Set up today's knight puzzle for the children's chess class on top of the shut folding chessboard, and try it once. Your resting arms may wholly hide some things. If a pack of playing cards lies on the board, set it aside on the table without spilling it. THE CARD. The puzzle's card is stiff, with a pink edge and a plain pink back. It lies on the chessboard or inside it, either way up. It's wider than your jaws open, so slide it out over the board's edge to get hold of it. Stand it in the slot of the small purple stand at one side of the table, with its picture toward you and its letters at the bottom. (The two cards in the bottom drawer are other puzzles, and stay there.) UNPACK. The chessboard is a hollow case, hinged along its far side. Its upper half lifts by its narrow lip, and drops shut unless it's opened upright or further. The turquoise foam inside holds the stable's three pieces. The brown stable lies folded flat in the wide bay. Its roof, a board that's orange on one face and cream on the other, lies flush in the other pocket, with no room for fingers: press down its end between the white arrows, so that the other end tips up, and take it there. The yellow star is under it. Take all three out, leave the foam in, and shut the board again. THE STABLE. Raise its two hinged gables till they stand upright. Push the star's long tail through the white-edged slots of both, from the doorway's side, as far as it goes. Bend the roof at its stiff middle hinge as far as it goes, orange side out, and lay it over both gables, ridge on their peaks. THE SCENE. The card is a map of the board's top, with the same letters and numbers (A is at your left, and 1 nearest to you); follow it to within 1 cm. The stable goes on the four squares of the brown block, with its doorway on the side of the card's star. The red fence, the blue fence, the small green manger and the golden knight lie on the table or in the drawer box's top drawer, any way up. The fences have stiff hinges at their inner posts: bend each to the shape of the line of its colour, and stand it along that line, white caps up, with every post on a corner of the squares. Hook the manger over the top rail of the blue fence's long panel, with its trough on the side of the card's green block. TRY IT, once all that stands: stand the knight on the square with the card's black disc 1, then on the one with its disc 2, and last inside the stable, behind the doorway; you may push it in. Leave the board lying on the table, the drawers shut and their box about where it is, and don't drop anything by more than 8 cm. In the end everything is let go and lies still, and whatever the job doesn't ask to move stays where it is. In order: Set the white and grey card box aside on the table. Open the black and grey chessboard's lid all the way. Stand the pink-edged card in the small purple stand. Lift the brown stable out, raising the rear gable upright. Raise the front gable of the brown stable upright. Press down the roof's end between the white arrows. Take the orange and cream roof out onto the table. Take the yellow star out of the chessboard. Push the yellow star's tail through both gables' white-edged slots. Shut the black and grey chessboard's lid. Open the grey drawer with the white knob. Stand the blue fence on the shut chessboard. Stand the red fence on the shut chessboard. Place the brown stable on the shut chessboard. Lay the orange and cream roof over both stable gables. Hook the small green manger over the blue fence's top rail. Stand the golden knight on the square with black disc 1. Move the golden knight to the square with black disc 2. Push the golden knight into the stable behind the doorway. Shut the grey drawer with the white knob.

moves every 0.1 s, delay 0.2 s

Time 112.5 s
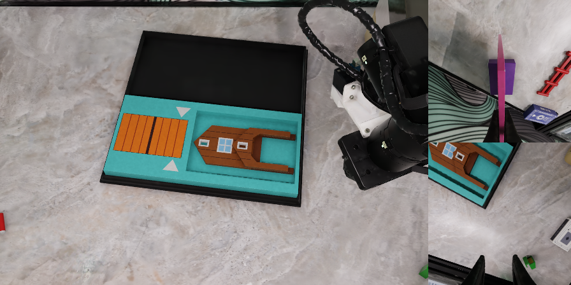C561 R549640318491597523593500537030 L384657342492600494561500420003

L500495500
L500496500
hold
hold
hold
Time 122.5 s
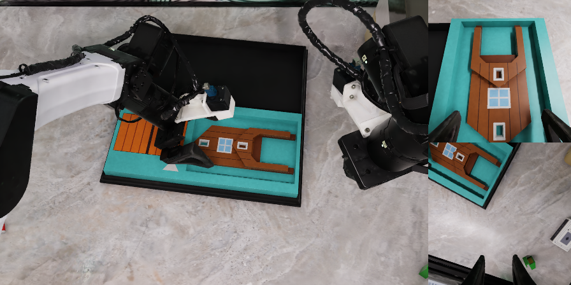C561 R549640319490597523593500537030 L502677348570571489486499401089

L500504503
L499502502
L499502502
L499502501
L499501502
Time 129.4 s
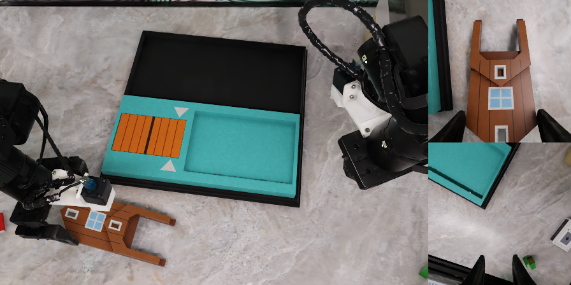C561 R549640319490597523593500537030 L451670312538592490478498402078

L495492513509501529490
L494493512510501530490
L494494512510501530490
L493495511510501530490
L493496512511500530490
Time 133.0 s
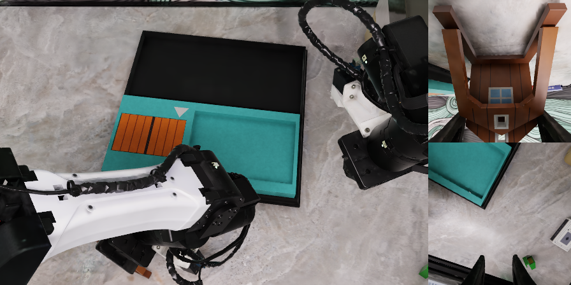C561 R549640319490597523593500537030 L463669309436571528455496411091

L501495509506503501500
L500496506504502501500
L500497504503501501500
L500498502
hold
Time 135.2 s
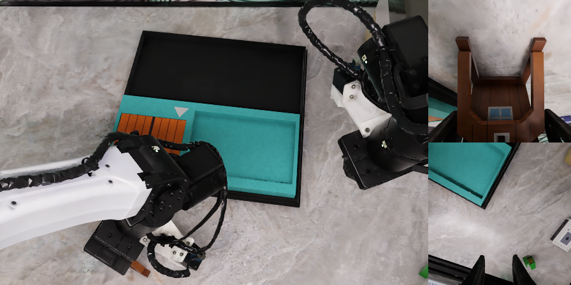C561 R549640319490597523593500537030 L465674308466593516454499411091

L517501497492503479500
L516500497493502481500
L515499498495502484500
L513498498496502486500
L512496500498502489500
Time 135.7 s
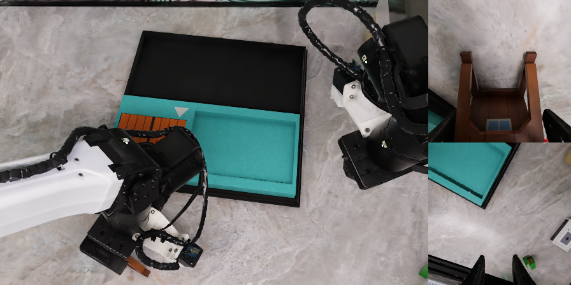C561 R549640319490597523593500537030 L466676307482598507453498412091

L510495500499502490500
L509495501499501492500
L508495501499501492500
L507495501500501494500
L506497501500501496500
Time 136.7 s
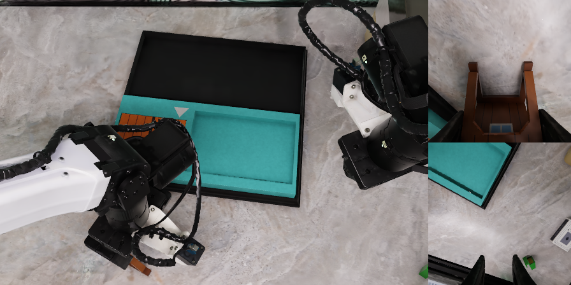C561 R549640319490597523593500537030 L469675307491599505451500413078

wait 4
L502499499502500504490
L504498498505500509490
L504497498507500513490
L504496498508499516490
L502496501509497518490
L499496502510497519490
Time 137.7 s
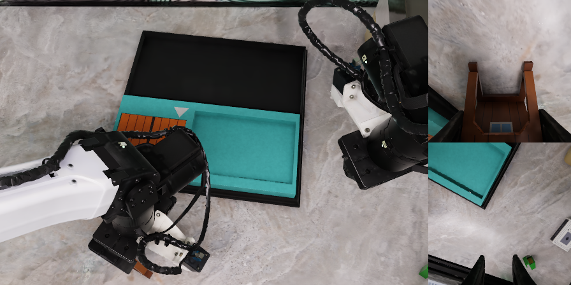C561 R549640319490597523593500537030 L472674305486599509449500414078

L499496502511497520490
L498496501511497520490
L498496501511497521490
L497497501511497521490
L497497500511497521490
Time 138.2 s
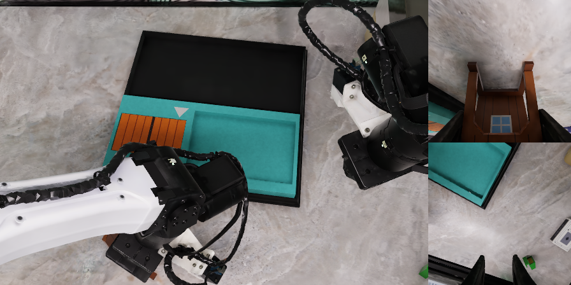C561 R549640319490597523593500537030 L474673304468593519449500414078

L496497500511498521490
L496498500511498521490
L496498500511498521490
L495499500511499521490
L495499500510499521490
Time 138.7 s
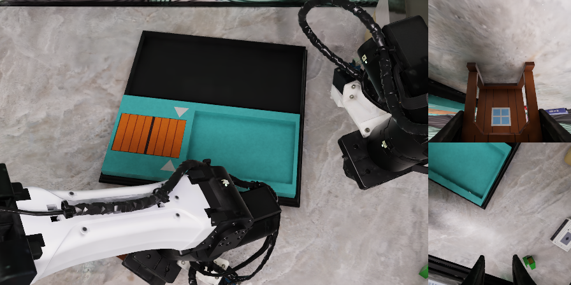C561 R549640319490597523593500537030 L476672303452583528451500413078

L494500501508499517490
L493500501506499513490
L492501501504500510490
L492502501503500509490
L493502501503501508515
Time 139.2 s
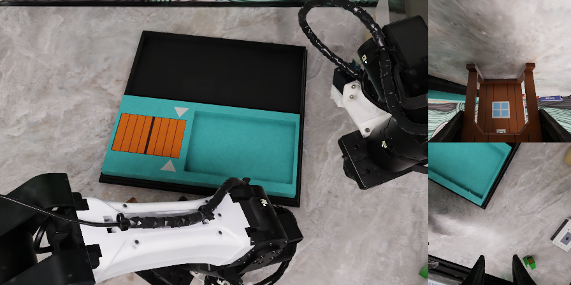C561 R549640319490597523593500537030 L477672302443575533451501413078

L493502501503501508515
L495502502502501507513
L496499501502501505500
L498496501
L500495500
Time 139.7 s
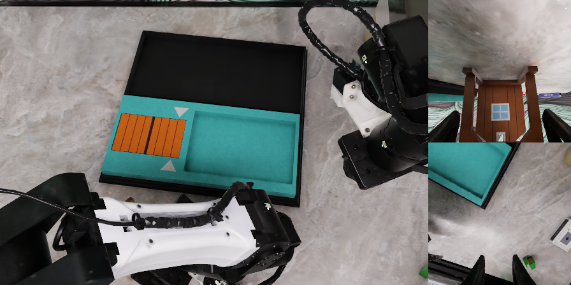C561 R549640319490597523593500537030 L475674303437570534452499412091

L501496500
L502497500
L502498500
hold
hold
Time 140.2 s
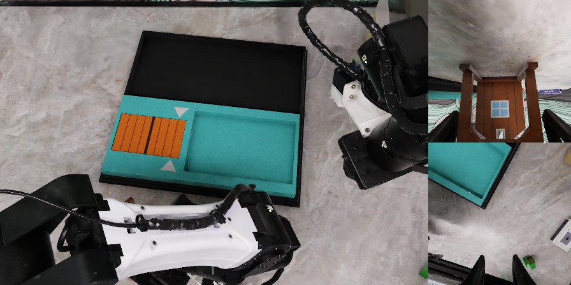C561 R549640319490597523593500537030 L475672303437569535451500413091

hold
L501492500
L501484500
L501474500502500496500
L500467500504500494500
L500460500509500488500
L500456501513500484500
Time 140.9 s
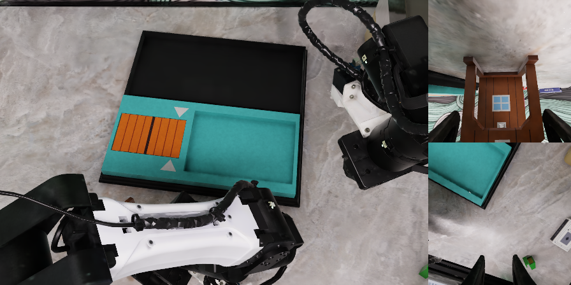C561 R549640319490597523593500537030 L475668303438570536451501413091

L496456509508491480495
L489459516500482478495
R498495501 L486473523491473476491
R495489502500501500500 L486484526485469472493
R481486509501504501500 L488494522482469471490
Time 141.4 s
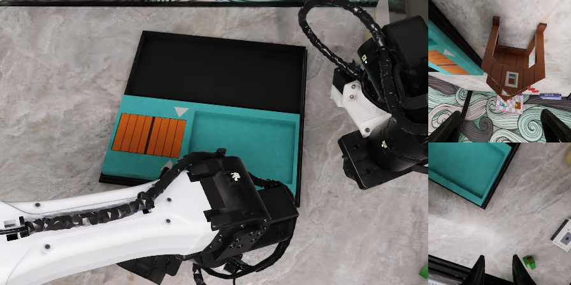C561 R549640319490597523593500537030 L474651308452581534466519408084

R468486515501508501500 L493499519480471468493
R452496522501512500491 L497501518481472466490
R444505528501517500491 L500501520482472465493
R440515531502520500490 L503502522483472464490
R440519535504522501495 L507503525484472462493
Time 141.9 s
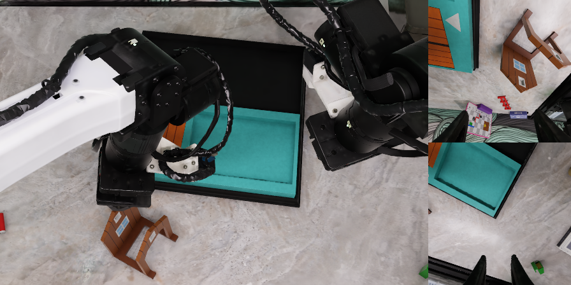C561 R534637324491597524594501533022 L465650319473596497514501401068

R441522537505523501492 L508507527484471462490
R440523538506523502494 L509511529484471462493
R441526538507522502494 L509512531484471462490
R443530536507521501500 L509509534486470462493
R447533534506520501500 L509508536487469462490
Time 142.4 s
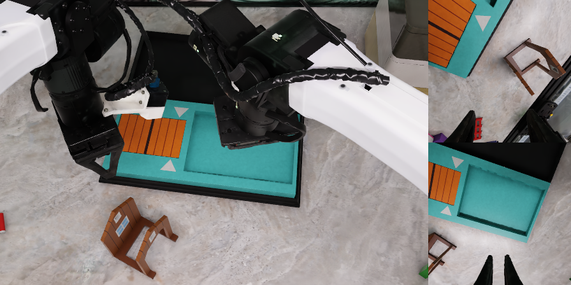C561 R508647337497596527599500512011 L460652328516595474549469418053

R451536532505519500500 L508507538487468462493
R461536526504517500500 L507508539487467462490
R471535520503514499500 L504509540487466462493
R484531512502511497491 L502512541488466462490
R490527510502509497491 L501514540487465462493
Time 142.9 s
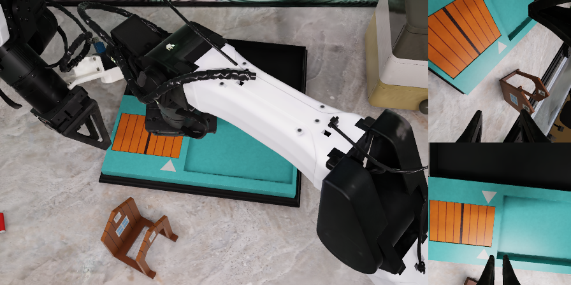C561 R487662349500595532600502494009 L457656339560575472559435452037

R497521506502506497500 L500517538488467464491
R500517504502504497500 L499518538489469466494
R502511504502503497500 L499516534493474471495
R502510504502502497500 L499516530496479476500
R503510503501502497500 L499512523500485482500
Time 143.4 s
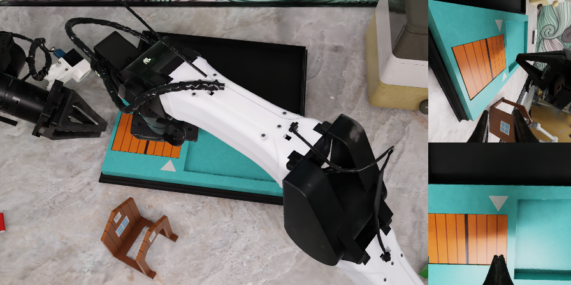C561 R484668351502594533599503488000 L455665349588546490545411490024

R503509502501502497500 L499509518502490486500
R503509502501501497500 L499505514503493489500
R503509502501501497500 L498502511503495491500
R502508502 L498501507502496492500
R502506501 L498501506502496493500
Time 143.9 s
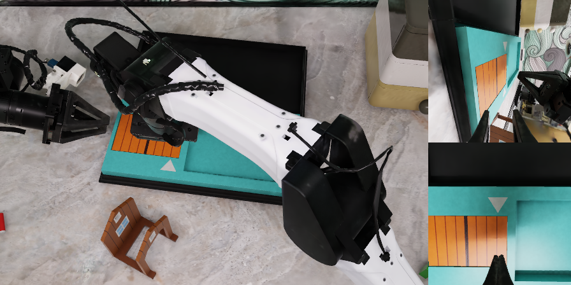C561 R484669352503594533599502486000 L456668354593537499537407496023

R501503500 L498502505502497493500
L498502505502497493500
L498502504502497494500
L499500502502498496500
L500498501502499498500
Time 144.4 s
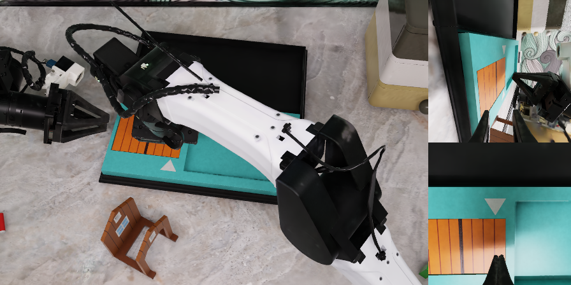C561 R484671352505594534599500486000 L455669355594533501533406497023

L501497502
L500498501
hold
hold
hold
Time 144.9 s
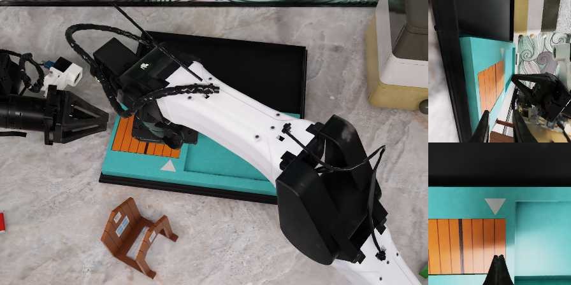C561 R484671352505594534599500486000 L455669355595530503531405496023

R500505501
R499511502
R500514502
R500515501
R500515501
R500514501
R500514501
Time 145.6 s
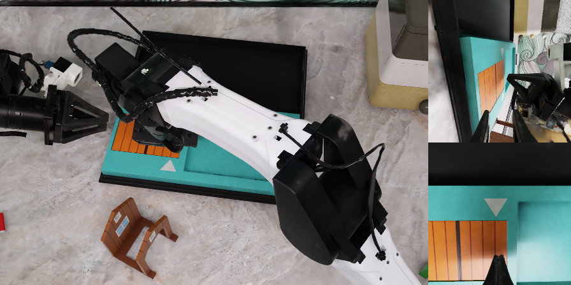C561 R484674352505594534599500486000 L455669355595530503531405496023

R500515501
R501513501
R500511501
R501510500
R501509500
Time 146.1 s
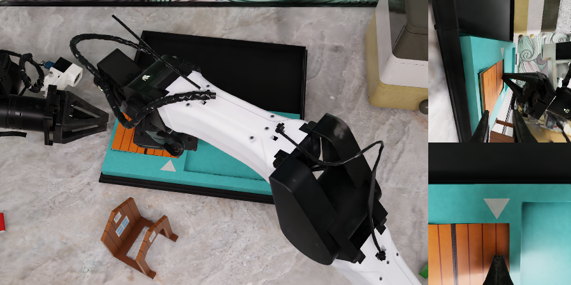C561 R484677352504594534599501486000 L455669355595530503531405496023

R502509499
R502509499
R502509499
R502507499
R502507499
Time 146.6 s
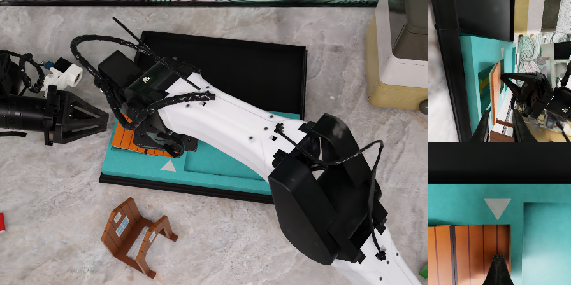C561 R484677352504594535599501486000 L455669355595531503531405497023

R502506499
R502504499
R502504499
R502504499
R502504499
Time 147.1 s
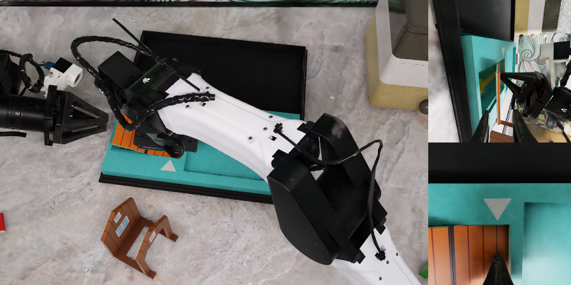C561 R484678352504594535599501486000 L455669355595531503531405496023

R502504499
R502504499
R502504499
R501504499
R501504499
R501503499
R501504499 L504503501
R501504499 L508505501
R501504499 L511507501500501500500
R501503499 L513509501
R501504499 L517509500
R501504499 L518510500
R501504499 L517509500
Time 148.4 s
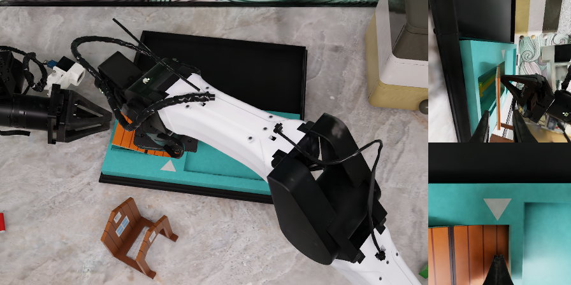C561 R484678352504594535599501486000 L458670356595531503532405496023

R501504499 L515506502
R501504498 L511504503
R501504499 L508503503
R501504499 L505502502
R501504499 L504502500
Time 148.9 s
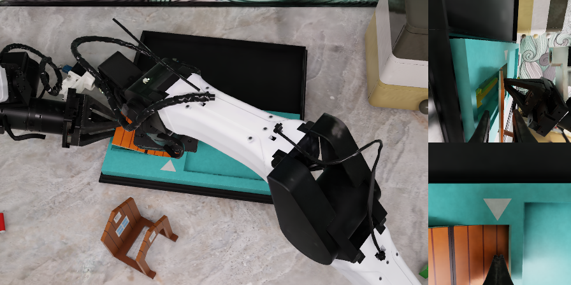C561 R484678352504594535599501486000 L462672356595532502532405498023

R501504499 L504502499
R501503499 L504502498
R501504499 L504502498
R501504499 L503501498
R501504498 L502500499501501500477
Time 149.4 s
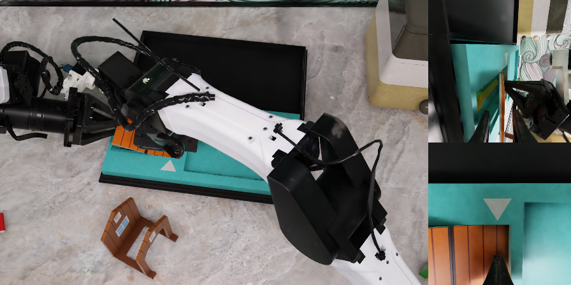C561 R484678352504594535599501486000 L463673356595532503532405498023

R501504499 L500500500501500500477
R501504499 L500500500501500500492
R501503498
R501503498
R501503498
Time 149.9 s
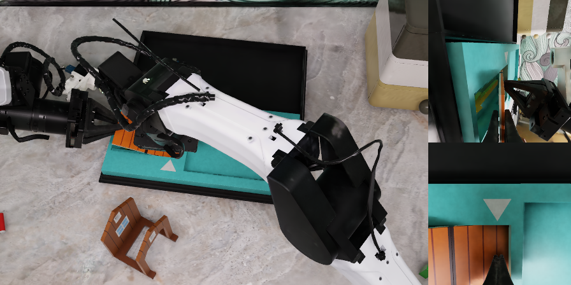C561 R484678352504594535599501486000 L463673356595532503532405496004

R501503499
R501503498
R501503498
R500503498
R501503498
R501503498
R501503499
R501503498
R501503498
R501503498
R501503498
R501503498
R501503498
R501497498
R501490498
R510475498
R518460499
R530441495500504503514
R538420495502508507509
R541401494504519513529 L496495501
R540391494506530518521 L493490502
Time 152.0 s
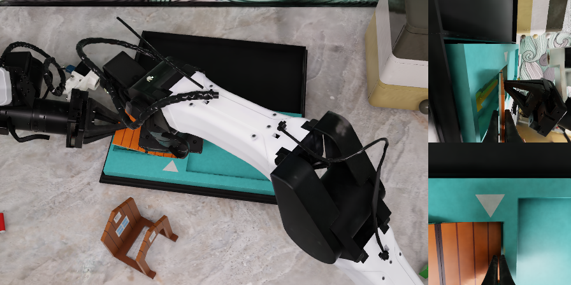C561 R488675350505595531599500485010 L464672355595531502531405497004

R528392493508536524537 L494480502
R522399487507539527525 L496471502
R520404484506540527537 L505460501
R521404484506542528524 L514453500
R518411488507536526523 L514455500
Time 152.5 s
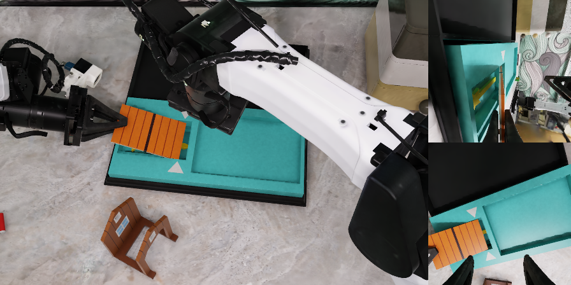C561 R501647347501594533584517448065 L463668355594533502533406497004

R518420490507530523511 L512462497500499499496
R514435490506521517510 L511473495500496500497
R511446492506515514505 L511480494502493501496
R508455493506509511500 L516480493505490502496
R507460494506506509500 L520476497508488503497
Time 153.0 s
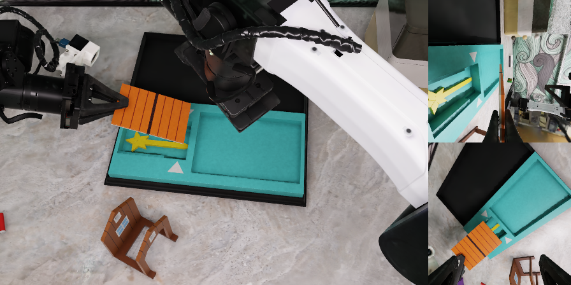C561 R505631345496593536557532424092 L467654353594534506534406497004

R506459495507504508500 L524468499512483504497
R506459496507503508500 L527461500515479504496
R505459497508502508500 L530455499517474505496
R504459497508501508500 L532449501519471505497
R504462497508501507500 L530448504519469504497
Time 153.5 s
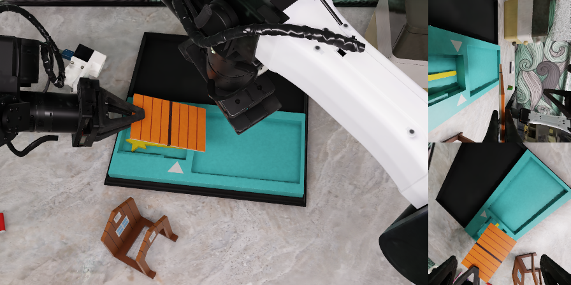C561 R506630344497594535553531422092 L477646343589540523542410495004

R504470498506501506500 L525451506518467504497
R503483499503500503500 L520457507516467504496
R501498500 L517460506514466504497
R499506501 L511465507513469503497
R498508500 L507466509512471502497
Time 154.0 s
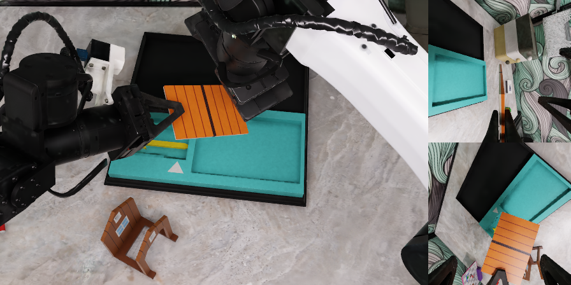C561 R507619343490590543550542424092 L493630335575539553552415490004

R498508501 L500468513511476501497
R498508501 L498468514510481499496
R498507501 L495473514508486498496
R498507501 L496477512506490498497
R498507501 L498479510505494497496
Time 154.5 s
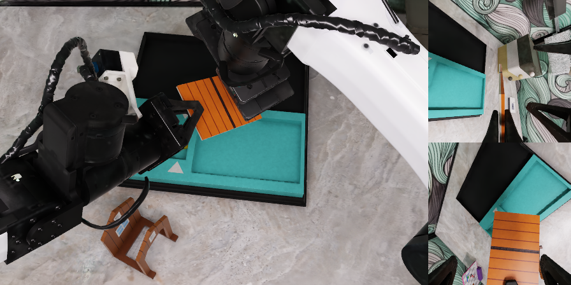C561 R507619343490590542550541424092 L496626334559539571559419495004

R499504500 L500479509505496496497
L502479508505497496497
L502479507506497496496
L502482506505498497496
L502488504504499497496
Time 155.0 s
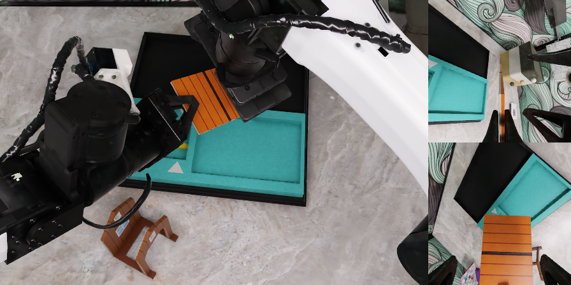C561 R507621344491591541550540423092 L495623336556537574559419496004

L503492503503500498496
L503495502
L502498501
hold
L501502500
